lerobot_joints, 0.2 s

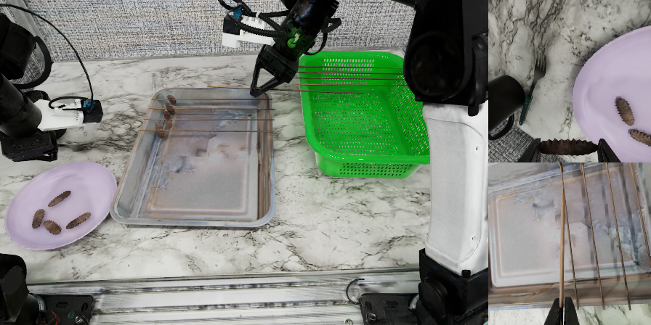R joints 22 120 111 -72 -33 -52, 370 -54 155, -9 54 -83, 96 -16 -21, 2. L joints -1 70 50 -48 -11 69, 268 330 114, 36 17 -92, -85 -34 -40, 45. Camera -124 -39 500, 66 2 -75, 0 -100 -2
{"right_j1.pos": 22.2, "right_j2.pos": 120.5, "right_j3.pos": 111.4, "right_j4.pos": -72.2, "right_j5.pos": -32.9, "right_j6.pos": -52.4, "right_grip.pos": 2, "left_j1.pos": -1.3, "left_j2.pos": 70.3, "left_j3.pos": 49.7, "left_j4.pos": -48.5, "left_j5.pos": -11.2, "left_j6.pos": 68.6, "left_grip.pos": 49}

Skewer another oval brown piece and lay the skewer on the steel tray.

{"right_j1.pos": 26.7, "right_j2.pos": 120.2, "right_j3.pos": 110.5, "right_j4.pos": -66.7, "right_j5.pos": -33.1, "right_j6.pos": -43.4, "right_grip.pos": 0, "left_j1.pos": -4.1, "left_j2.pos": 65.9, "left_j3.pos": 44.0, "left_j4.pos": -34.8, "left_j5.pos": -9.5, "left_j6.pos": 75.4, "left_grip.pos": 48}
